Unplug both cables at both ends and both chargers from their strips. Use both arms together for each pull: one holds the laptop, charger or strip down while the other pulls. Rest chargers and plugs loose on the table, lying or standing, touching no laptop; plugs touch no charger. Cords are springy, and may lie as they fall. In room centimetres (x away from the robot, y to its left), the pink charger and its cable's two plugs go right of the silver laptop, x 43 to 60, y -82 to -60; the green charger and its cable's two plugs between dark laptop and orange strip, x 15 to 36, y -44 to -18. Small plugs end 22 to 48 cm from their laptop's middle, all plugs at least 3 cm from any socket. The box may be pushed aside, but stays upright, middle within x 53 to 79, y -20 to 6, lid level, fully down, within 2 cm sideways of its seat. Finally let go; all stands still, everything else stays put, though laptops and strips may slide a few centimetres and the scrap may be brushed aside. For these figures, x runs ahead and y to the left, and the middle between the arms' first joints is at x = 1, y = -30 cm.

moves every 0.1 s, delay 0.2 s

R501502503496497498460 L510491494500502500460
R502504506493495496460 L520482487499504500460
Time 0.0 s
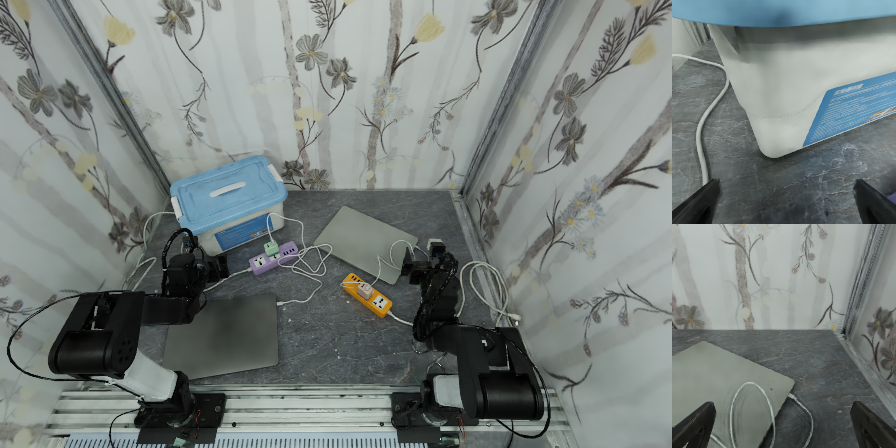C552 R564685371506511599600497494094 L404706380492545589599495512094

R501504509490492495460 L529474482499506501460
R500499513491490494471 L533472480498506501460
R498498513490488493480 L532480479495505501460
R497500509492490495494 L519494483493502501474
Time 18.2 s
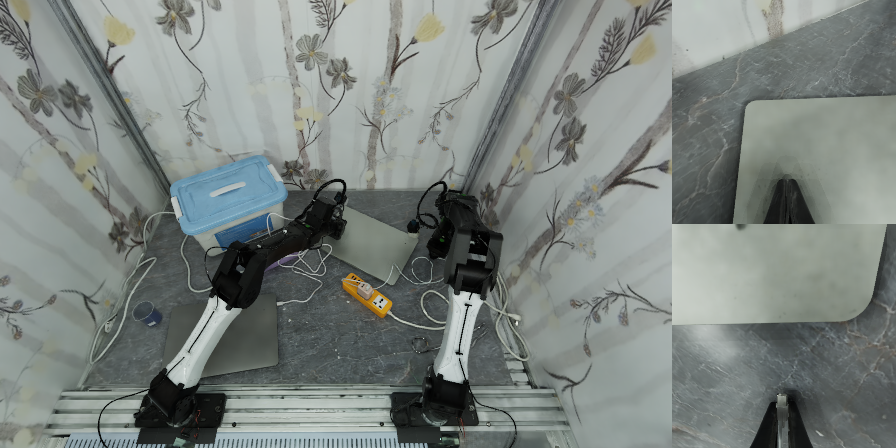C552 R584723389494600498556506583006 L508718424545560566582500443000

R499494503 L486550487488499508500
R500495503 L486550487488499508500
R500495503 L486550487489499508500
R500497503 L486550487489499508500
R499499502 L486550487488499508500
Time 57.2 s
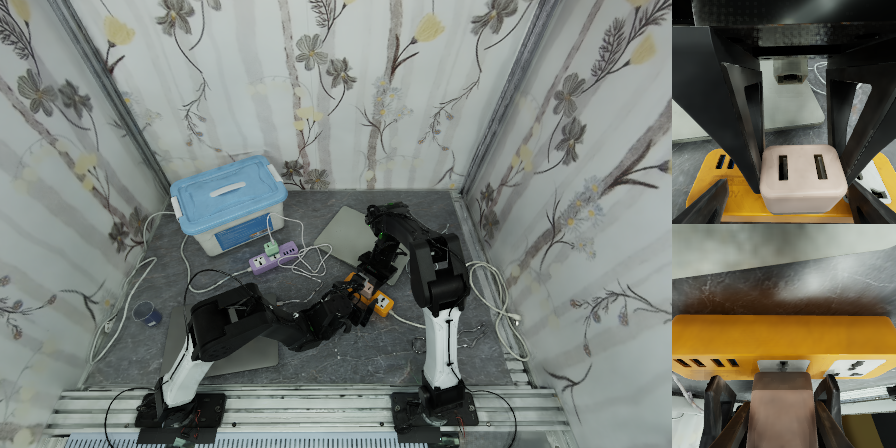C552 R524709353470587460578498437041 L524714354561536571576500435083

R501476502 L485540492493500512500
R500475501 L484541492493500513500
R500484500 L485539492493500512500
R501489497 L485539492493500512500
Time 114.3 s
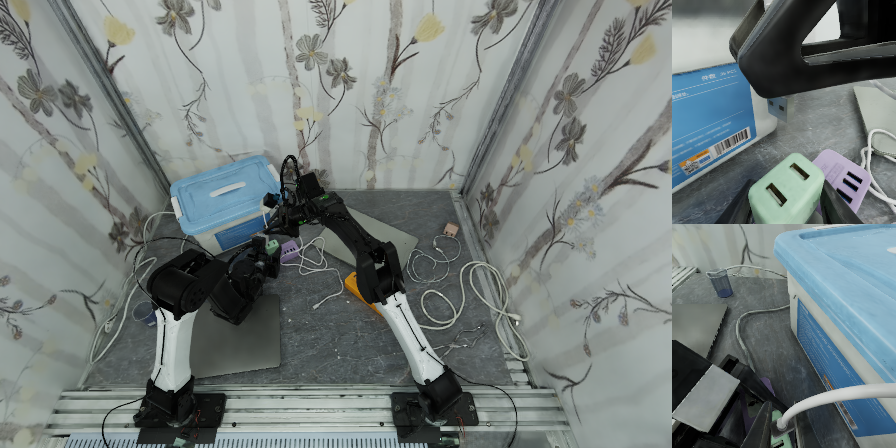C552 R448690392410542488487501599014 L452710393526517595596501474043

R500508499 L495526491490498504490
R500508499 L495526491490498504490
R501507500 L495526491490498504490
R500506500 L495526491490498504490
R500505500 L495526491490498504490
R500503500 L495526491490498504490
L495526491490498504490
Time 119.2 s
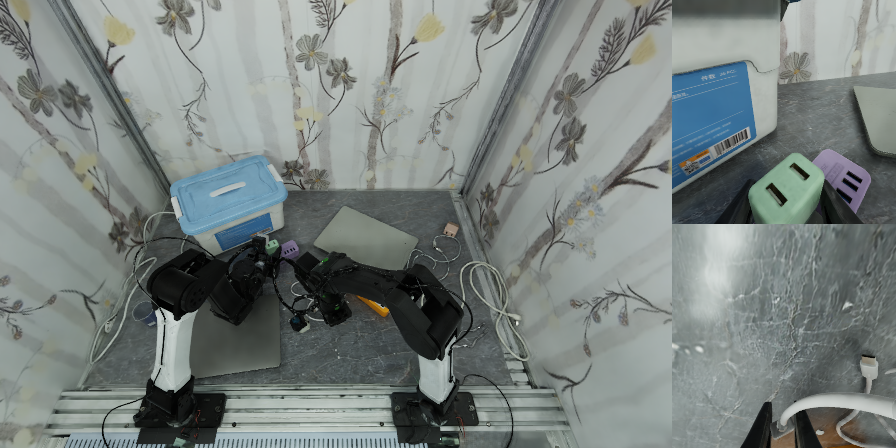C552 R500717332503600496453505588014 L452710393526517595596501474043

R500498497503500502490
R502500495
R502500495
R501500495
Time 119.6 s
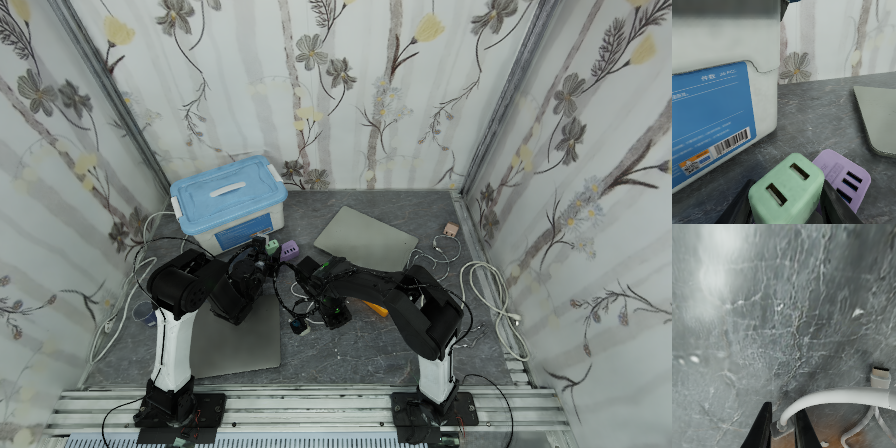C552 R500720331502600497452504588014 L452710393526517595596501474043

R500498496
R500496497
R501494498
R501493498
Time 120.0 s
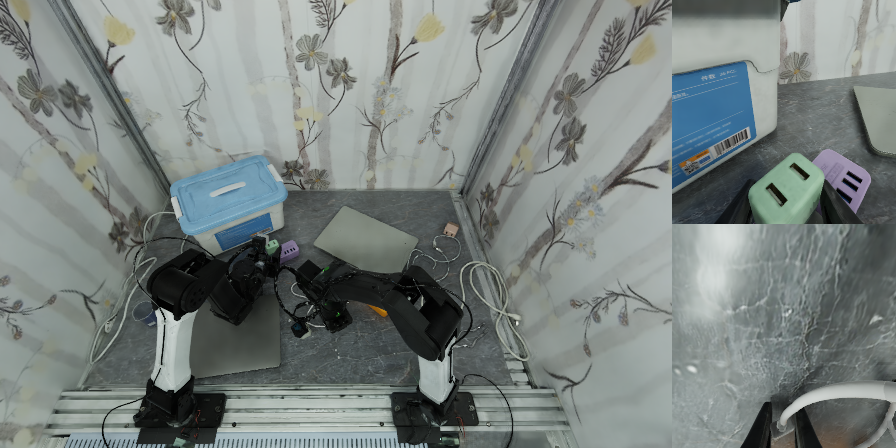C552 R500722330502600497452503588014 L452710393526517595596501474043

R502493497
R502493498
R501495499
R501498499
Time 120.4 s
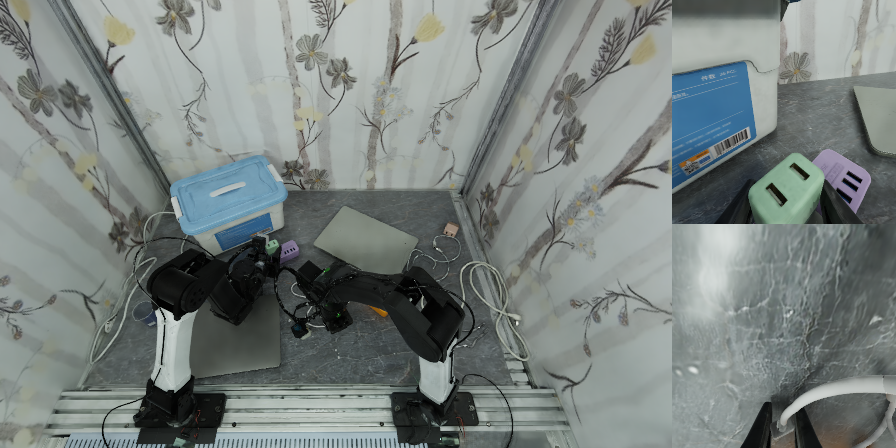C552 R500721330500600498452502588014 L452710393526517595596501474043

R502500499
R502501498
R502500499
R502500499
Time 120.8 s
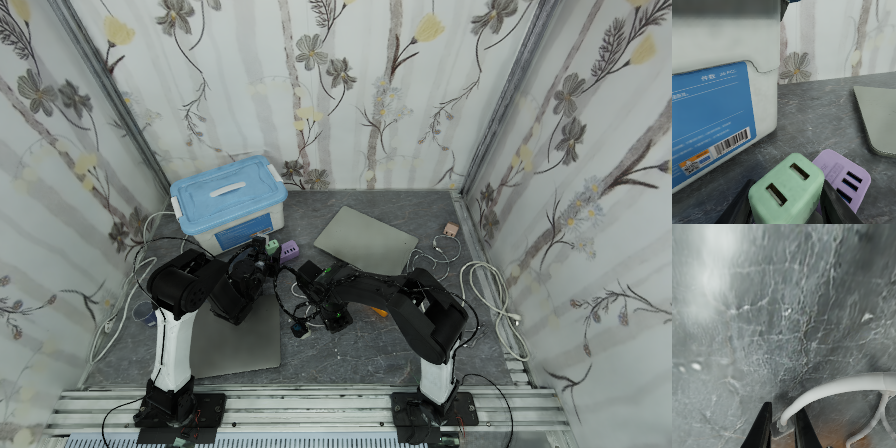C552 R500720330501600499452501588015 L452710393526517595596501474043

R501500499 L501500499
hold
R500500500500500499517 L501499499
R500500500500500499517 L501498499
R500500500500500500514 L500497499
L500496500
R499485502499504504500 L500496500
R500470503498508507500 L500496500
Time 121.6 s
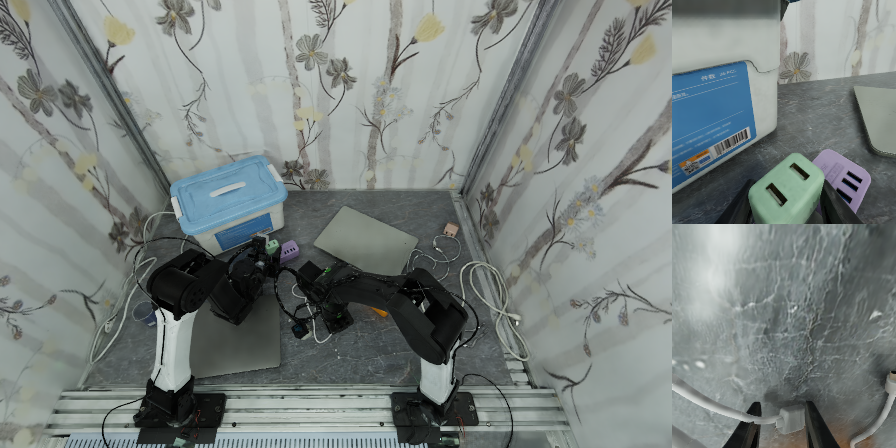C552 R501720330501600499452502588030 L452710393526517595596501474043

R499470503498508507500 L500496500
R497462506497509510500 L500496500
R498460505495511510500 L500496500
R499455504494512511500 L500496500
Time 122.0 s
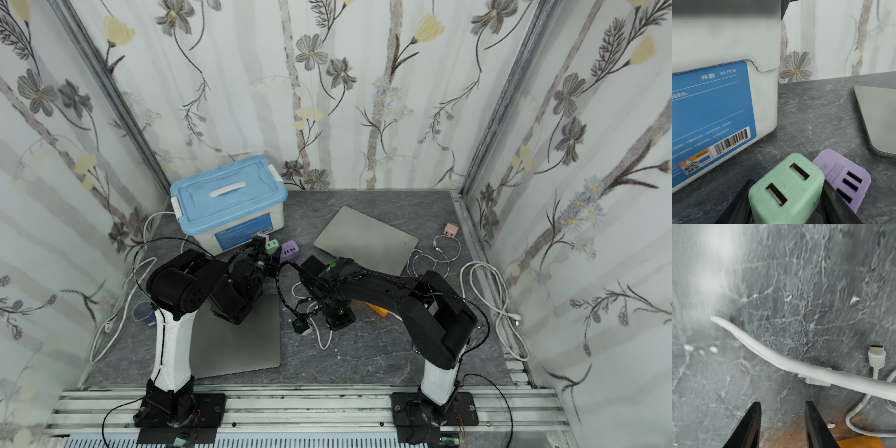C552 R501712330497600499457499590030 L452710393526517595596501474043

R498464502495510510500 L500496500
R497464504494510511500 L500496500
R496463506493512512500 L500496500
R495460511493513513500 L500496500
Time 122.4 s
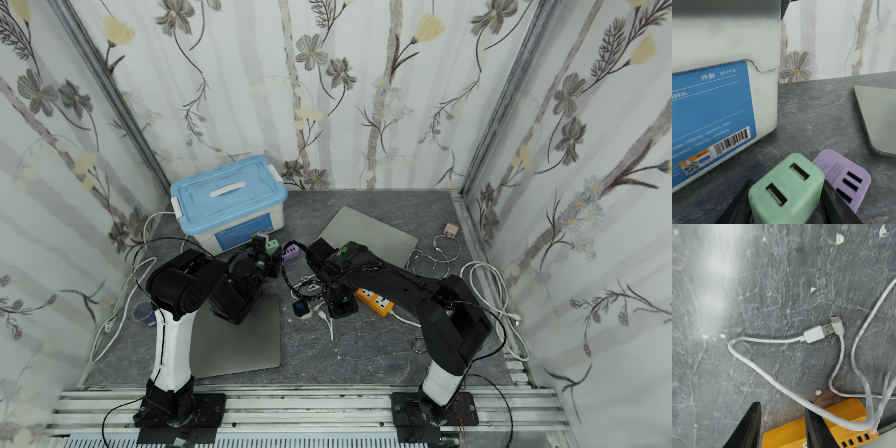C552 R502701332488599497467499594030 L452710393526517595596501474043

R491460519494515515500 L500496500
R488463524493516516500 L500496500
R489474520494513514500 L500496500
R485485526492513514500 L500496500
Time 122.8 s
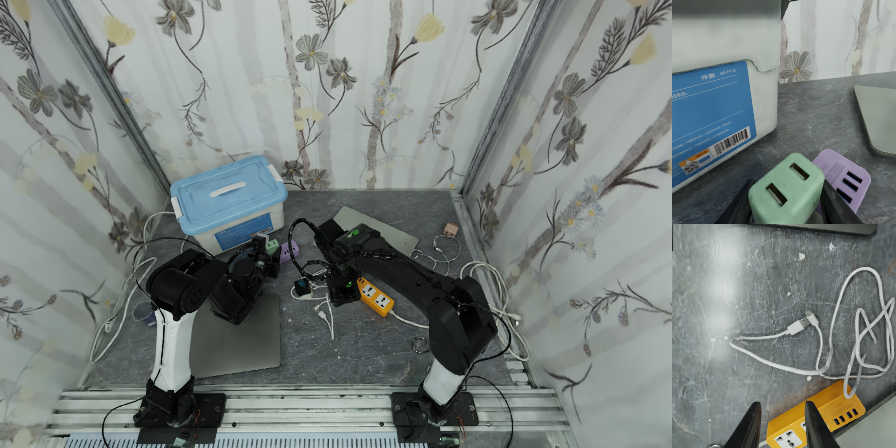C552 R501689338476597497482499598030 L452710393526517595596501474043

R482496531491514514500 L500496500
R482499531492512513500 L500496500
R480501536494512514500 L500496500
R477500540495512515500 L500496499
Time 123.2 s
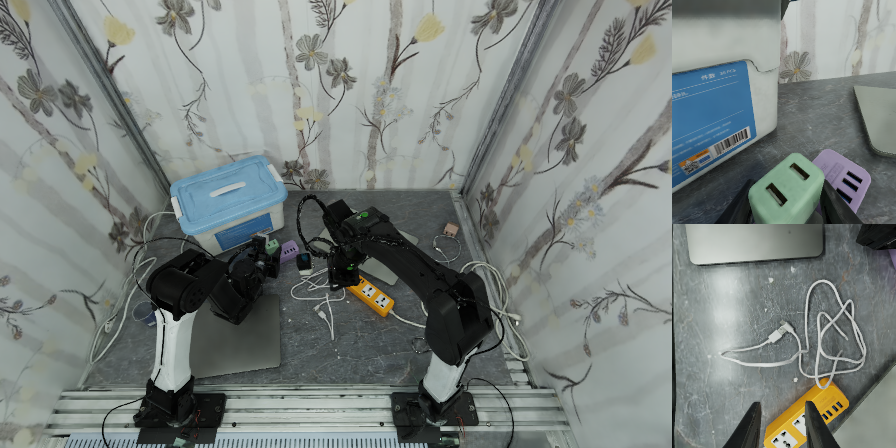C552 R499686346466594495496504600030 L452710393526517595596501474043

R474501548496513516500 L500496500
R478502539497510514500 L500496500
R478502539498510514500 L500496500
R477501541498510514500 L500496500
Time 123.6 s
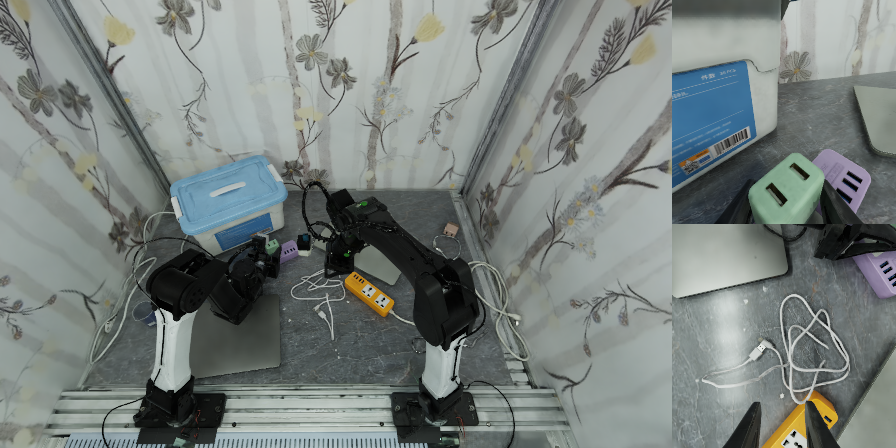C552 R495687357457590495508509599030 L452710393526517595596501474043

R475501551498512516500 L500496500
R479502543498509514500 L500496500
R479504542498511514500 L500496500
R477504542497512516500 L500496500
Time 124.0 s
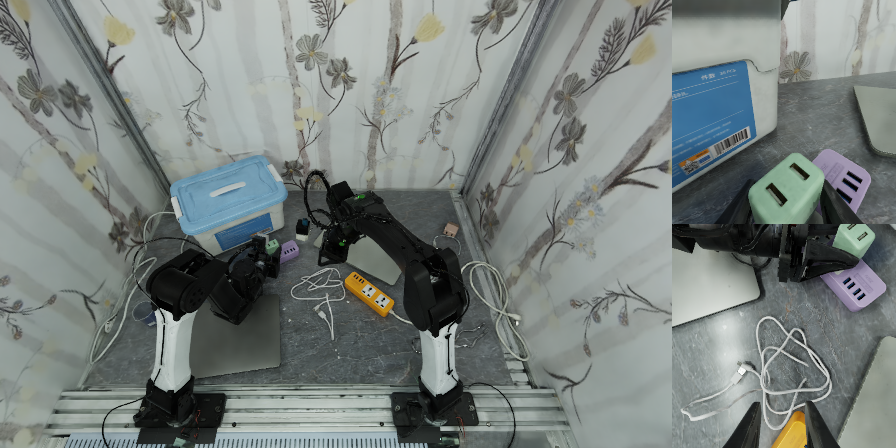C552 R490689367449586498517513598030 L452710393526517595596501474043

R475503544498512516500 L500496500
R472508545498513517500 L500496500
R469512544498514517500 L500496500
R469512540498513516500 L500496500
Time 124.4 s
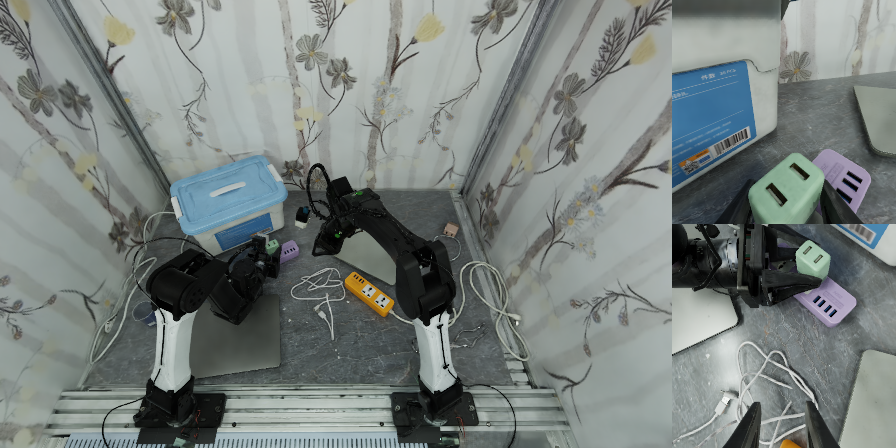C552 R486691376442581501528519594030 L452710393526517595596501474043

R464515536499513517500 L500496500
R463516532500512516500 L500496499
R462516527501511516500 L500496500
R464519521500508514500 L500496500
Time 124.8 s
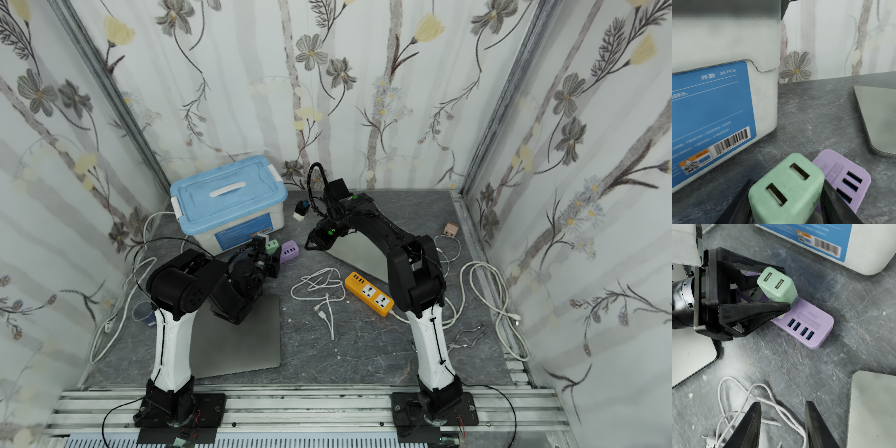C552 R479697385435575508540525588030 L452710393526517595596501474043

R472515516500505511500 L500496500
R477513515500504510500 L500496500
R480511513501504510500 L500496500
R481512511501503509500 L500496500
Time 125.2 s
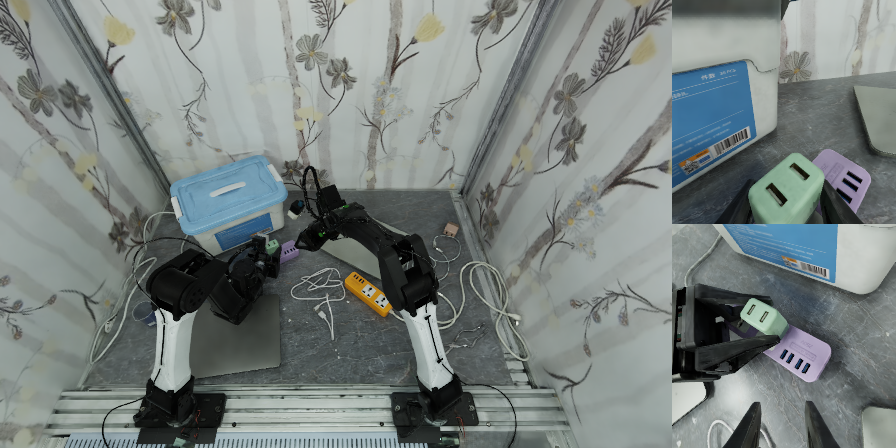C552 R472701388430571512545529585030 L452710393526517595596501474043

R481514508500502508500 L500496500
R482513508501502507500 L500496500
R484513508501502507500 L500496500
R485513508501502507500 L500496500
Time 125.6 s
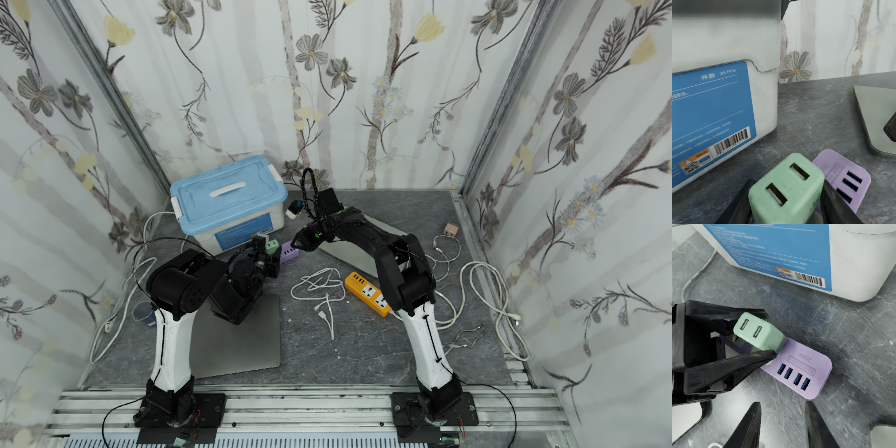C552 R469703390428568515547532582030 L452710393526517595596501474043

R485513509501501506500 L500496499
R487512508501501505500 L500496500
R490510507502500505500 L500496500
R491507507503499504500 L500496500
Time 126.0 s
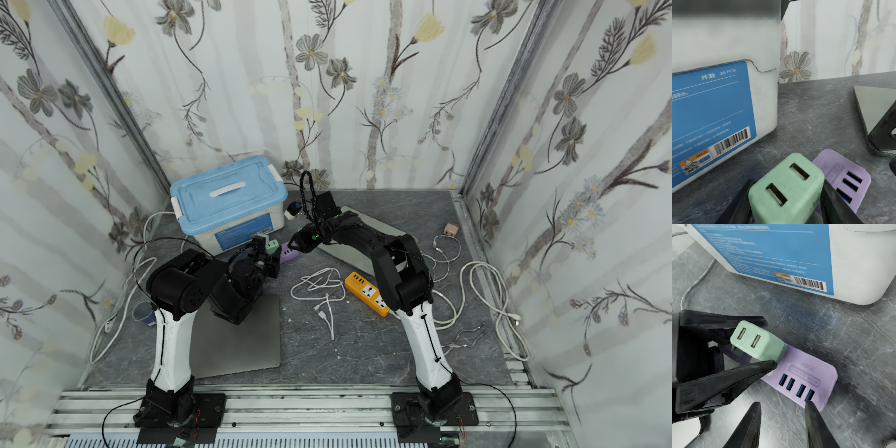C552 R466705390427566516549534580030 L452710393526517595596501474043

R493506507503499504500 L500496500
R493506506502499504500 L500496500
R493506506502499504500 L500496500
R494505505502499503500 L500496500
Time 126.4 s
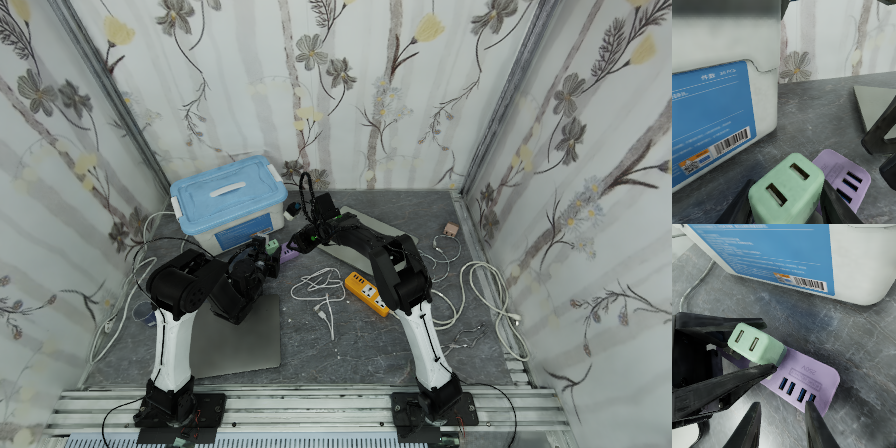C552 R466705391426565517549534580030 L452710393526517595596501474043

R496503503502499502500 L500496500
R497499502 L500496500
R498498501 L500496500
L500496499
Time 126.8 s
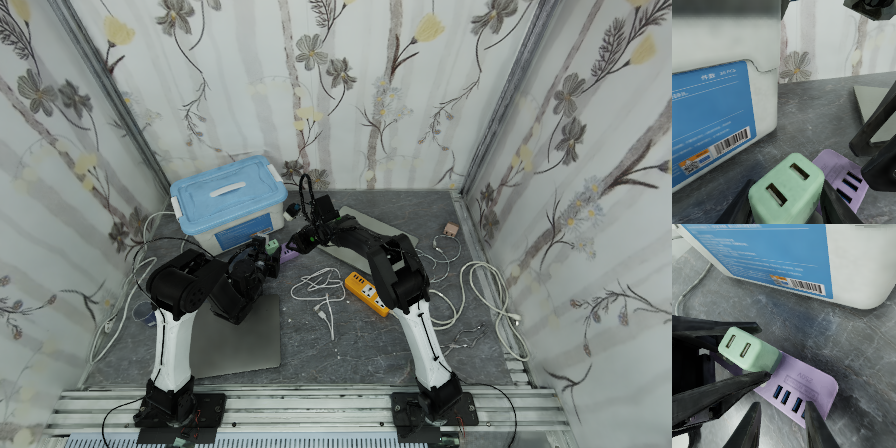C552 R464707392425564517548534581030 L452710393526517595596501474043

L500496500
L500496500
L500496499
R501501499499500500470 L500496500500500500490
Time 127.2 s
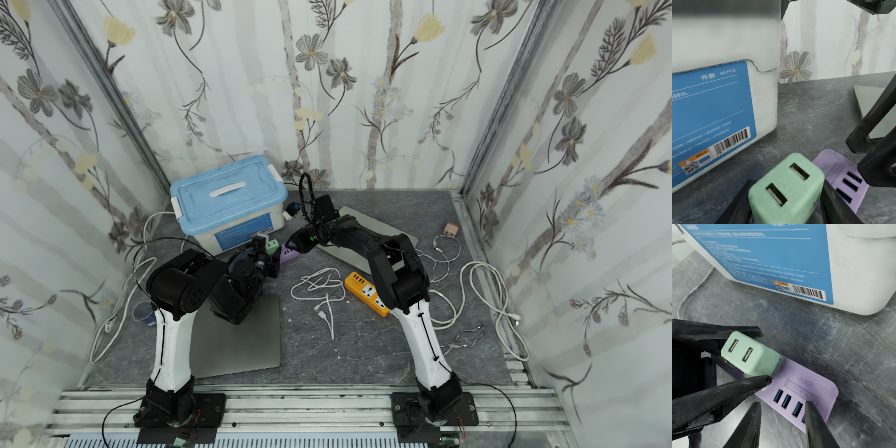C552 R464707392424563518547534581030 L452710393526517595596501474043

R501501499499500500470 L500495500
R494506502499499500489 L500495501501500500490
R489511504 L500495501
R489511505 L500495501
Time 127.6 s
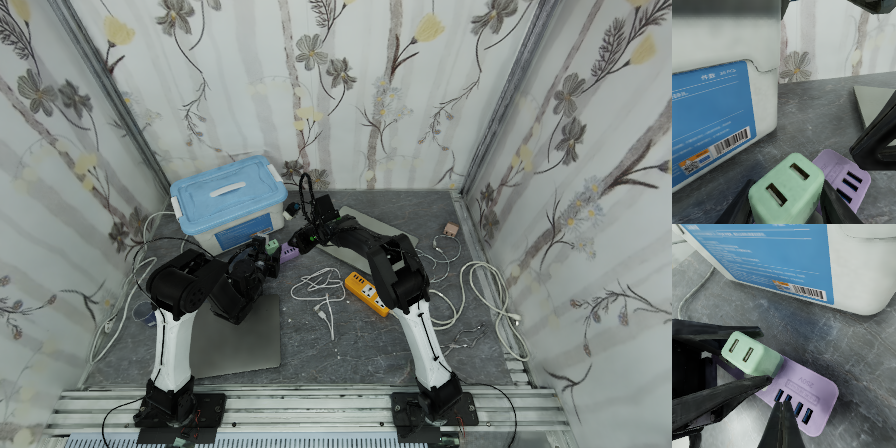C552 R464707392424563517547534581000 L452710393526517595596501474043

R488507506 L501494501
R489500508 L501494501
R489495511503500501500 L501494501502500499490
R492497510 L501494501
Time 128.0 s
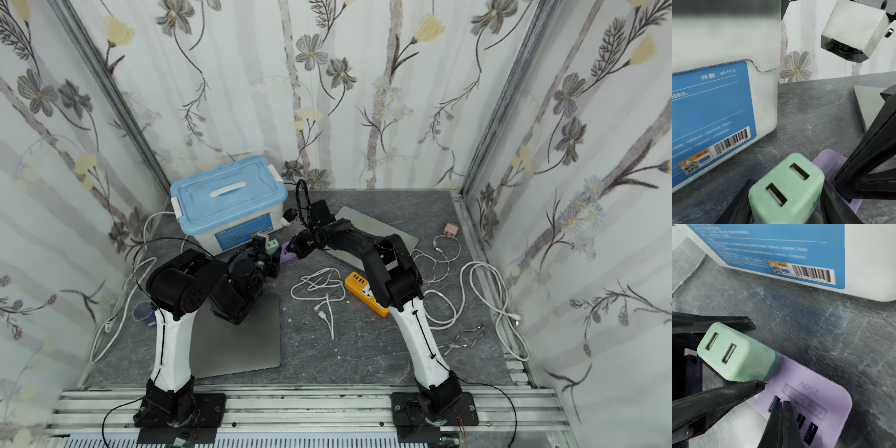C552 R461714392425564514546536581000 L452710393526517595596501474043

R495500507 L501494501
R499502504501501499500 L501494501
R500504504 L501494501
R500508503500502498500 L501494501
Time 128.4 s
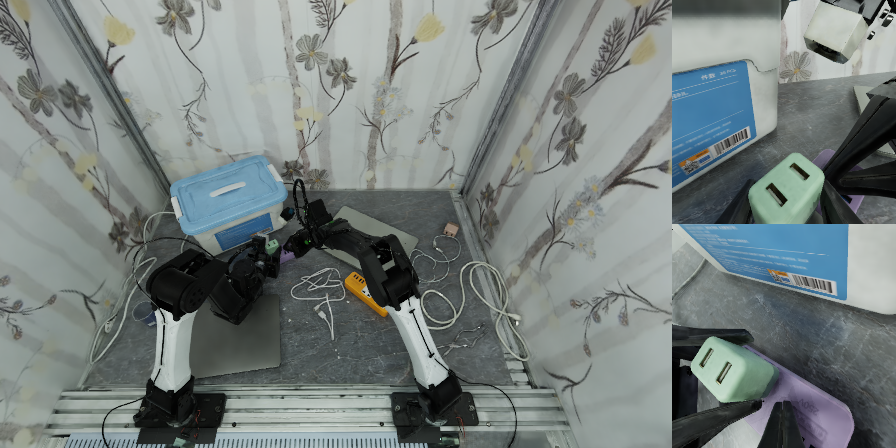C552 R459714393424563514545536582000 L452710393526517595596501474043

R501509503 L501494501
R501509502 L501494501
R502509502499502498500 L501494501
R502509502499502497500 L501494501
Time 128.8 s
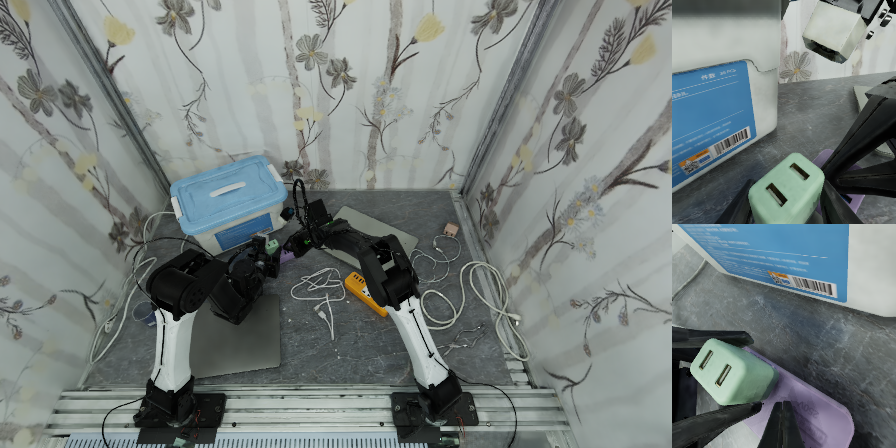C552 R459714393424563515545535582000 L452710393526517595596501474043

R502509502499501497500 L500495501
R502509502499501497500 L500496501
R502509502499502497500 L501496501
R503509501499502497500 L500496501
R504509500498502497500 L500496501
